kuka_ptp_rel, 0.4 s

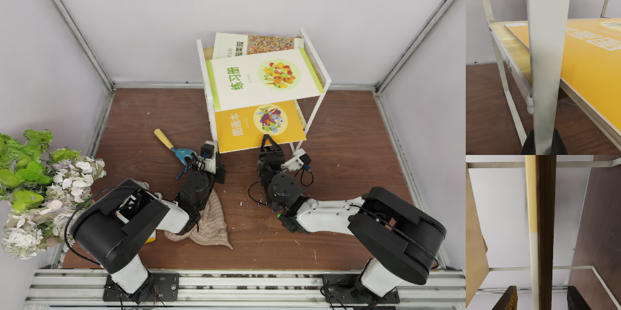R joints 49 107 41 66 44 89, 379 -43 162, 100 10 -2, -2 -2 -100, 44. L joints -36 105 26 69 -19 -3, 379 103 101, 95 -28 -16, -29 -96 1, 11. Camera 9 58 769, 47 0 -88, 1 -100 1

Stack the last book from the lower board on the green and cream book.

R: PTP_REL {A1 0.04, A2 -0.11, A3 -0.04, A4 0.34, A5 0.00, A6 -0.35}
R: GRIP(0.0)
L: GRIP(5.1)
